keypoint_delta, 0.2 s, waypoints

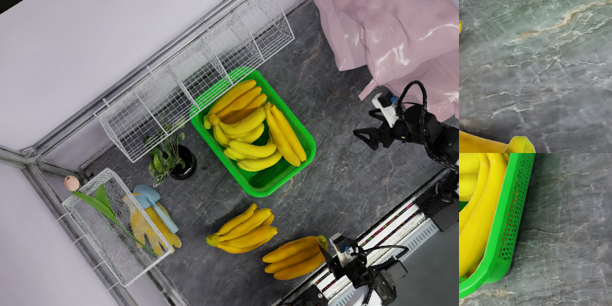R 380 1384 286, -75 59 31, 60 41 69, 91. L 285 1452 -54, -47 61 64, 83 7 55, 59. Camera 1587, 0 99 14, 100 0 0

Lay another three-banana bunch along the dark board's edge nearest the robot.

R500500500 L467475536516537472506527471
